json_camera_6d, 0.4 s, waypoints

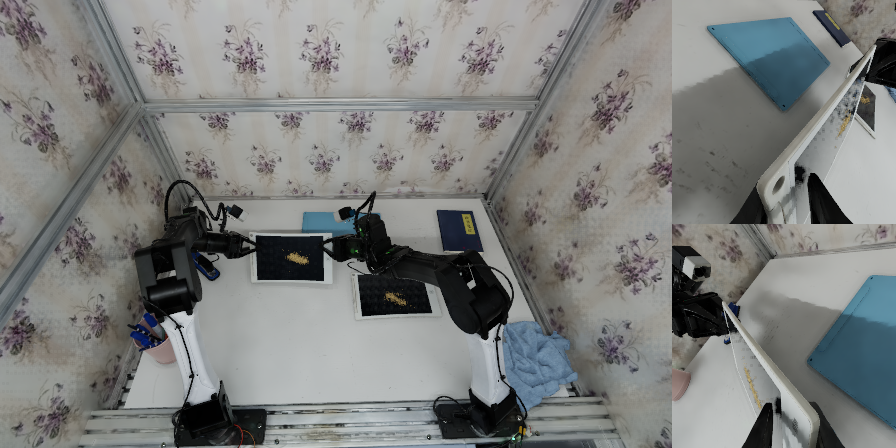R -31 61 961, -81 -7 58, 58 -12 81, 23. L -245 67 978, 84 11 53, 51 17 -84, 24. Camera 882, 2 -65 -76
{"right": {"position": [-0.031, 0.061, 0.961], "rotation": [-0.015, -0.991, -0.134, 0.580, -0.118, 0.806], "gripper": 0.023}, "left": {"position": [-0.245, 0.067, 0.978], "rotation": [0.179, -0.980, -0.086, 0.512, 0.167, -0.843], "gripper": 0.024}}

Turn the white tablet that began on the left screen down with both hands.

{"right": {"position": [-0.042, 0.096, 0.937], "rotation": [-0.284, -0.871, -0.401, 0.502, -0.492, 0.712], "gripper": 0.021}, "left": {"position": [-0.238, 0.077, 0.941], "rotation": [0.362, -0.835, -0.414, 0.374, 0.537, -0.756], "gripper": 0.022}}
